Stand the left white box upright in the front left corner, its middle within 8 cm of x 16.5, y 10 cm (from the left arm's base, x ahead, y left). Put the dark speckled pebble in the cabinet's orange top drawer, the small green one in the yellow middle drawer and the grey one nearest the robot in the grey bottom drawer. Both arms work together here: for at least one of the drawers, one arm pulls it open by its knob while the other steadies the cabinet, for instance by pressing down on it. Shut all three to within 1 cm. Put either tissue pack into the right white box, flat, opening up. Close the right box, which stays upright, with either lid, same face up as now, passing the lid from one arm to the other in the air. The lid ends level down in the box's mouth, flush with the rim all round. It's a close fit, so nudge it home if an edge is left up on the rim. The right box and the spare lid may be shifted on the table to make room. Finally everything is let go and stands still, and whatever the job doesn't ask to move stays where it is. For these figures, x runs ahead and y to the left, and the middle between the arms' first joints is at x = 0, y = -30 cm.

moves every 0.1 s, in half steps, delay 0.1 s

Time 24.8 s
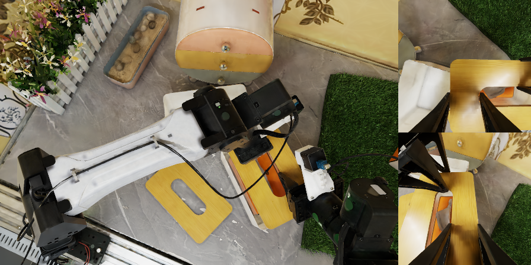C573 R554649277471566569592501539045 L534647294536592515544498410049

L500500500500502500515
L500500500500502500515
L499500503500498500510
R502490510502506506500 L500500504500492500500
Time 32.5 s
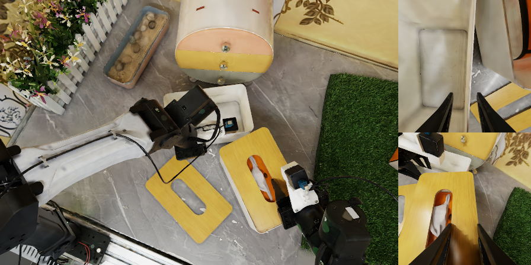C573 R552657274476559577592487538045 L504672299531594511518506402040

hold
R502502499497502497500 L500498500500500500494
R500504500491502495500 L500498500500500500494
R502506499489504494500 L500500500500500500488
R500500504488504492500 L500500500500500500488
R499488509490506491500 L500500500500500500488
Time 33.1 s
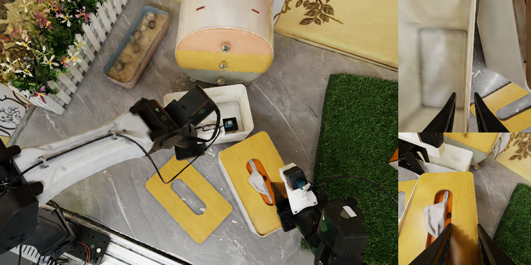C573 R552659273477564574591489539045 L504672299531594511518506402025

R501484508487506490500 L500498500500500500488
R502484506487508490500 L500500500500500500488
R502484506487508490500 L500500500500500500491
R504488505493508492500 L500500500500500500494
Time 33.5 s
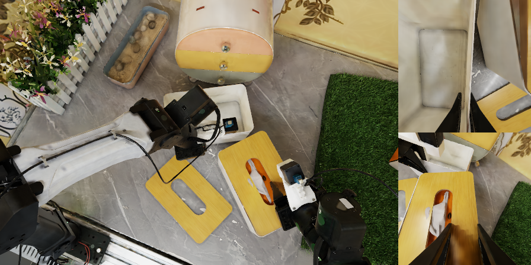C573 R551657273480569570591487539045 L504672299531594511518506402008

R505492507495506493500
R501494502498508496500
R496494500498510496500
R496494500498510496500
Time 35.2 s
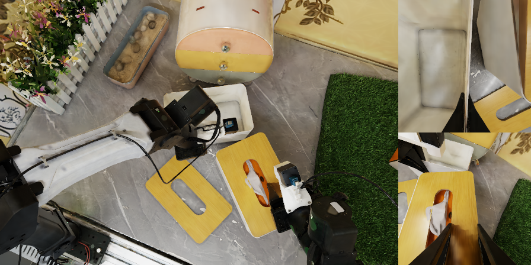C573 R550658272481568571593489535045 L505672299531594511518506402003

hold
R501500502499500498519 L500500500500500500496
R501500502499500498519
R502498504499500498512
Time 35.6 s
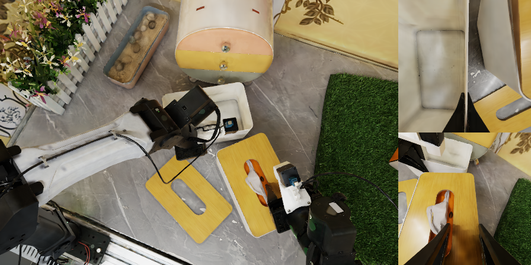C573 R549659271481568571593489535063 L504672299531594511518506402002

R503496503
R503496503
R504496505 L500500500500500500508
R502494506
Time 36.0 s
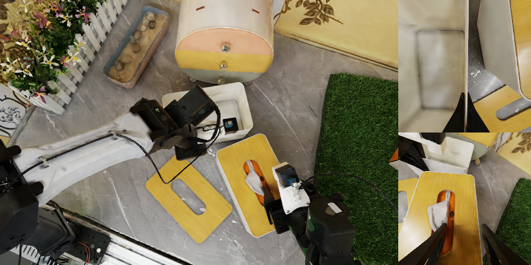C573 R549659271481569570593489536063 L504672299531594511518506402002

R502494506
R503472507502500504500 L498474501
R504450509502498506500 L497448499
R503456512503496512500 L472444490501488497500
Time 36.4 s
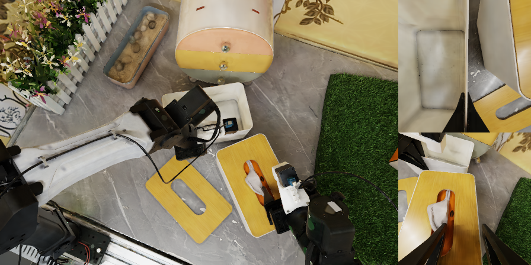C573 R550657272482569570593489535063 L504671299530595510518505402002

R502474510500492517500 L447446481505478491500
R501498502497490519500 L421460470506468489500
R497504503496486521500 L411474467508464488500
R491502506498488516500 L436482487509468490500
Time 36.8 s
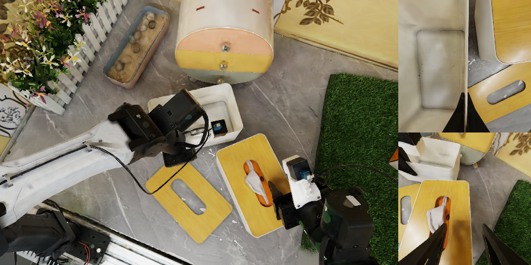C573 R552655273476568569593496537063 L494666292530595512527504404002

R489496505501490513500 L441490494511466489500
R487488505503492507500 L439490494512464487500
R490486506505494507500 L446490494510468487500
R491488506506496504500 L440486496510466487500
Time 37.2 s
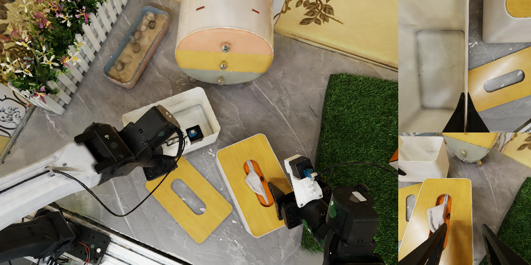C573 R552656273471568567592500539063 L483667288530594518541504409002

R493490505503496503500 L438488497513462488500
R496492506 L445494497510468492500
R498492505 L436494496510466492500
R499494503 L430494498508462493500
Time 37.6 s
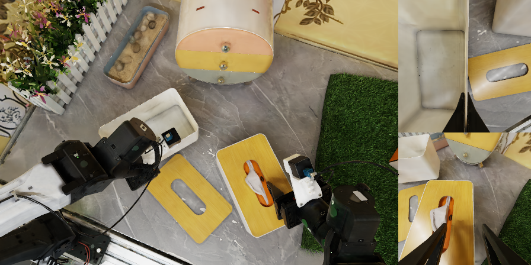C573 R551655274469567567591501541063 L475666285530592524554505416002

L442498500507468495500
L435498498506466498500
L428500499504464498500
L410502497501458502500
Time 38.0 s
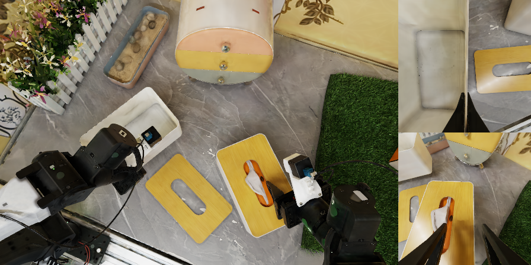C573 R551655274469567567591501541063 L466666284528591530567504425002

L404502498500454504500
L408502501498456505500
L407506499496456506500
L434506497496470506500
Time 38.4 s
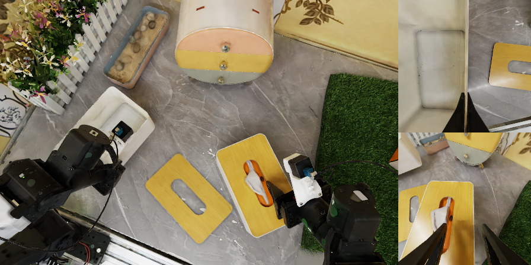C573 R551655274469567567591501541063 L452665285520592534582503443002

L442506495496474506500
L447506498496476506500
L444504501498474505500
L461502499502482504500
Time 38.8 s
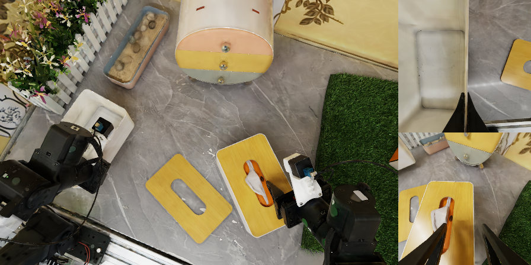C573 R551655274469567567591501541063 L444666284513594532589504455002

L467500498502488504500
L470500499502488504500
L468500502502488504500
L472500501503490503500
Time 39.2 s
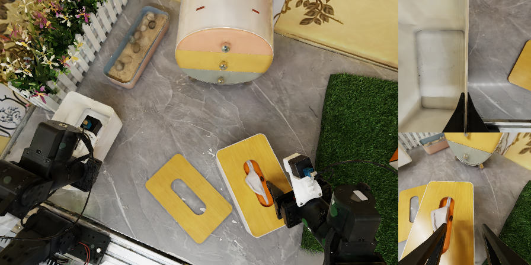C573 R551655274469567567591501541063 L440666284509594532592504462002

L475498502503492503500
L475498502503492503500
L477498501503492503500
L481498501503494503500
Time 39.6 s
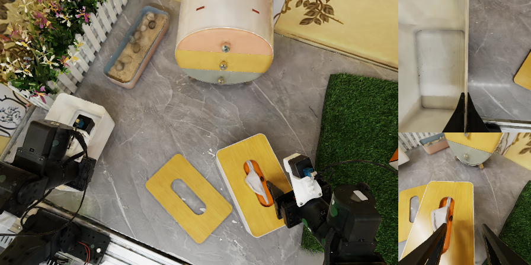C573 R551655274469567567591501541063 L436666284507595531594504467002

L488496503
L493496503
L493496505
L493496505
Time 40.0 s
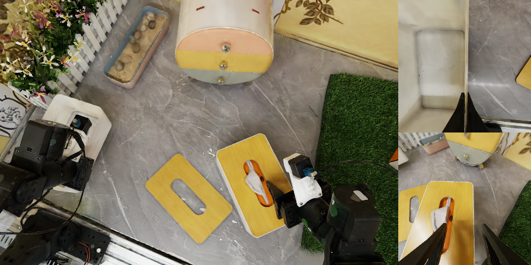C573 R551655274469567567591501541063 L436666284506595531595504468002

L493496505
L495496504
L495498504
L496500502
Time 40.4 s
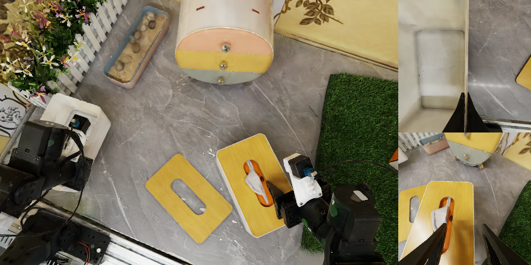C573 R551655274469567567591501541063 L435665284506594532594505468002

L496502502
hold
hold
hold
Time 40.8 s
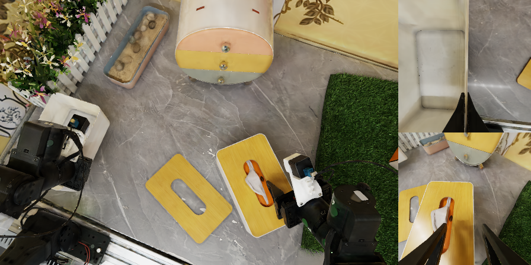C573 R551655274469567568591501541063 L435665284505594533595506468002

hold
hold
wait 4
R501520493500504500500 L500514500
R502538484500508500500 L500528500
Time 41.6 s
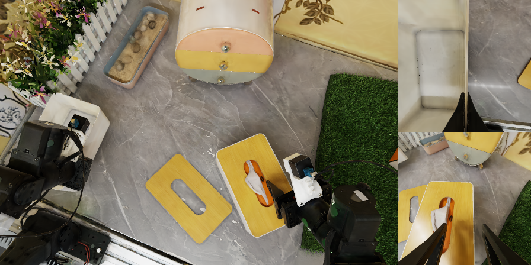C573 R551655274469567568591501541063 L435666284505594533595506468002

R500548485500506500500 L500536500
R500554485496506502500 L501536502
R498534494 L503520507
R495524498 L504506509
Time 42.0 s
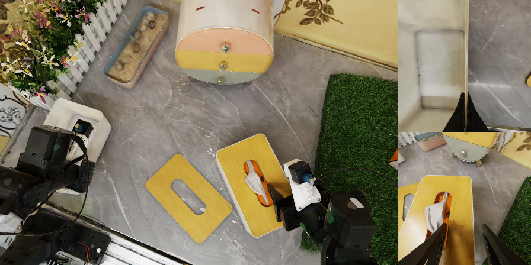C573 R552659273472566570592499538063 L434672283505595532595506468002

R493524494 L503498507
R494528491494500502500 L503498503
R494530490493500503495 L503500501500500500533
R493532488491500504495 L503500501500500500533
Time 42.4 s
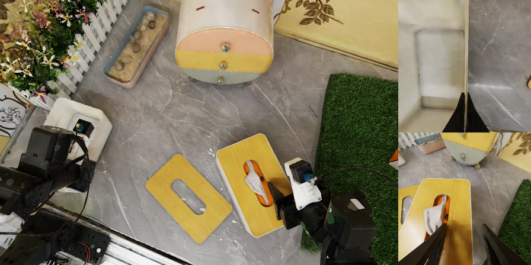C573 R552658273472564571593498538061 L435672285505594534595506468016

R494528490493500503494 L502502499497500499519
R494520491494500502494 L502502495
R495520489492500501494 L502502495
R500518489491500499494 L502500495
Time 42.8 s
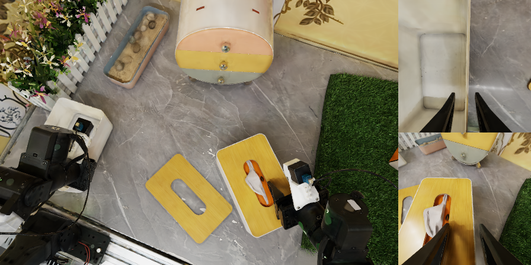C573 R551659273471564572593500538052 L435671285505594535595507468034

R502518488491500499494 L502500495
R502518488493500499494 L502500495
R504516490493500499494 L500500496
R505516491492502497494
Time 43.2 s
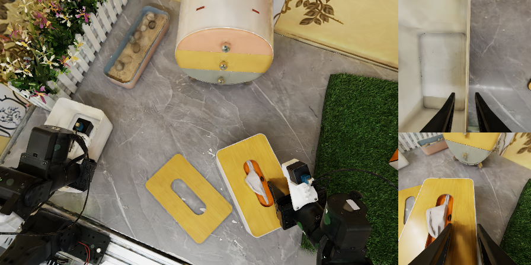C573 R550659273469563571592501539043 L435672285505594534595507468034

R507516491492502497494
R507516491492502497494
R507516491492502497500
R507516491492502497500
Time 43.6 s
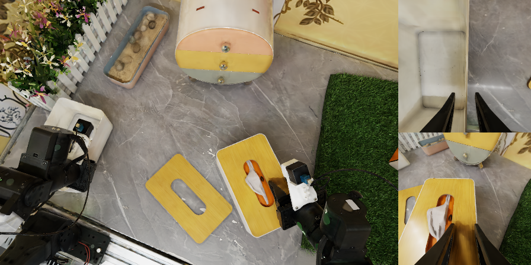C573 R550659273469563571592501539036 L435672284505594533595506468034

R508516493492502497500
R508516493492502497500
R508516493492502497500
R513514490492512497500 L501468502
R519514488493522499500 L501438502
R519514488492524497500 L501434502
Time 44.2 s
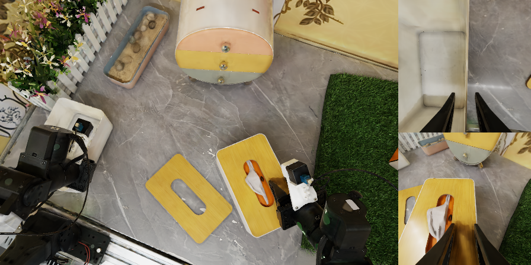C573 R550659273470564571593501538036 L435667285506594534595506468034

R524516486492530497500 L498434494
R529514486493534499500 L496438484493500503500
R529514486493532499500 L496448484493500503500
R531514485493532499500 L512446497497504499500
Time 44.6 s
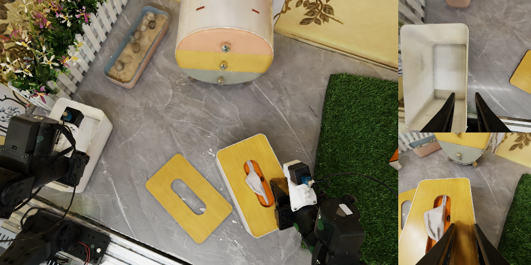C573 R551659273478564574596501527036 L435654287507592538595506469034

R531514485493532499500 L523452504497506499500
R530514484493534499500 L536444514500508496500
R530514484494534496500 L544438523504510494500
R533514485494534496500 L547438526506508493500
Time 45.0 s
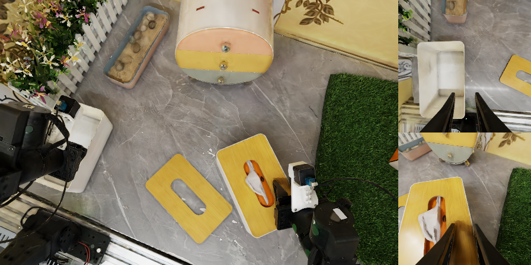C573 R553659272487564576599502516036 L440644289510591540593505465034

R533514485494534496500 L550440527506508493500
R531514485492528497500 L535460518504506494500
R530514484494526496500 L534462521504504494500
R532512483494528496500 L539460523504506494500
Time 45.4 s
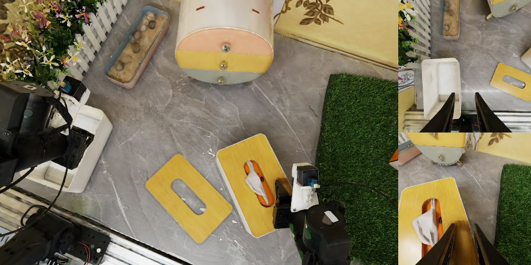C573 R555659272495564577600502504036 L446636294514590542592504461034

R530512484494530496500 L551442531508508493500
R527512482494524496500 L541456527508506493500
R524512484494518496500 L544464528506506493495
R520512485492512497500 L548466532508508493495
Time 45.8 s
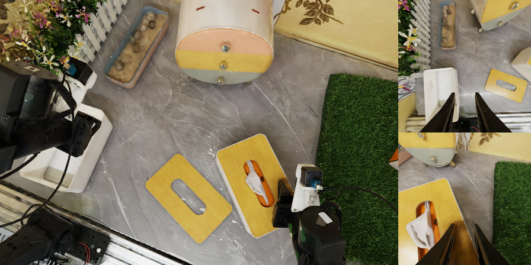C573 R556659271502563577600502495036 L452627298519587545590502458033

R516512487492510497500 L563454544509512490494
R514510486492508497500 L549466536510508492494
R514510486494506496500 L553468541511508491494
R514510486494504496500 L560472547513510490494
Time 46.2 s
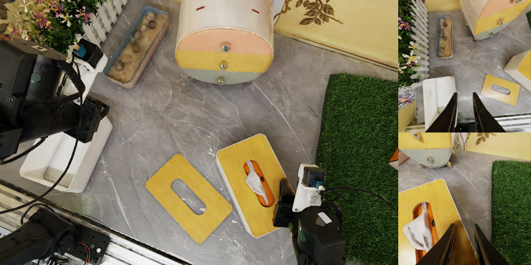C573 R557659271504563577600502493036 L459622304524585547588501453024

R512510487494504496500 L573464559514512488494
R512512487492504497500 L561472549513510488494
R510512487492504497528 L562476551514510488494
R506510489495502498528 L567478555514512488494
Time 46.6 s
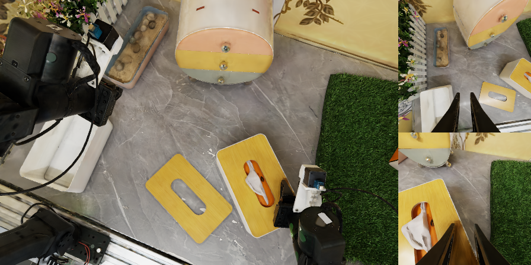C573 R559659271508563577599500490049 L466618311529582550587500450015

R498512490494498500514 L580476565518514486495
R490512491494494502500 L567480553515512490495
R488512492493494503500 L567480553517514489495
R488512492493492503500 L571476558517514489495
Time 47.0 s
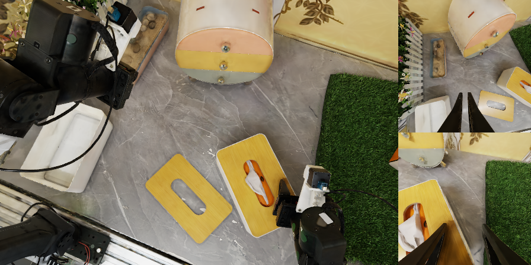C573 R560659271510563577599499488063 L475617318534578552584498446005

R488512492494492502500 L584472568521516487495
R488512492494492502500 L569482552517514489500
R488496492494492502500 L570482549517514489500
R488480492494492502500 L574476554517514489500
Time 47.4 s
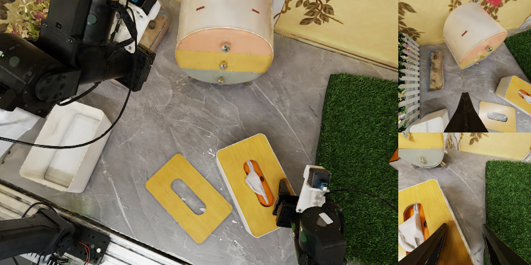C573 R560659270510564577599499488063 L483615326540574554582498442000

R488464492494492502500 L585472567520516485500
R486464497497492503500 L570480551517514489507
R476454514504492505495 L570484549515514490500
R464442534510492504495 L573478552517514489500
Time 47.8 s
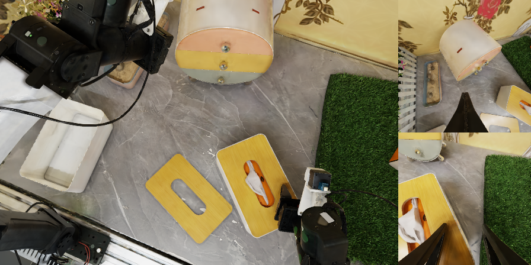C573 R561659267511569571599497488061 L491613335545570556579498438000

R454430547516492507494 L586472564520516485500
R461430548520494507494 L571484547515514490500
R452426567527498508494 L571488547515514490500
R441422584534500510494 L576484549515514490500
